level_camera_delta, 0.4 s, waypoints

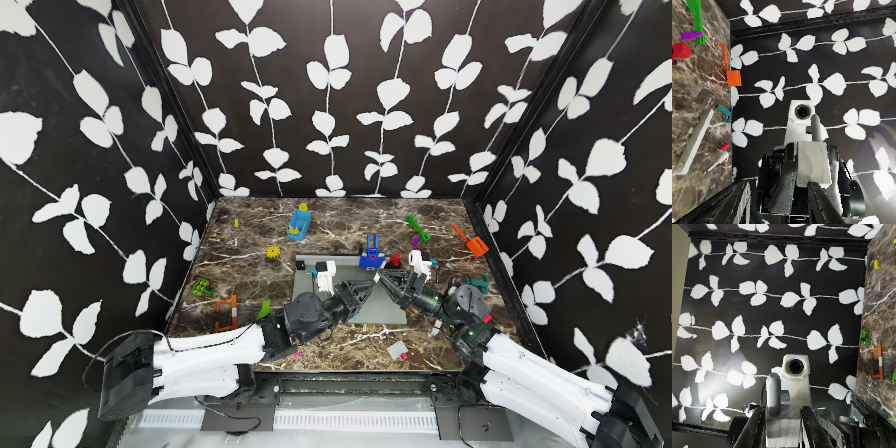R 116 587 320, -87 -14 47, -10 99 10, 20. L 84 605 299, 82 6 56, 11 -99 -6, 37. Camera 883, 1 77 63, 100 -1 0

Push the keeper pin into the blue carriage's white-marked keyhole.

R496507495497495496480 L501492499502501497499
